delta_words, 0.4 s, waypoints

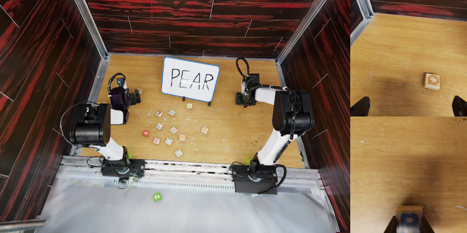R 370 867 553, 4 91 41, 100 -2 -7, 28. L -259 802 569, -7 46 88, 100 -3 9, 94. Camera 889, 0 89 46, 100 0 0

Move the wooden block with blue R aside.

R left 3 down 3 near 1 ccw 1 close 28
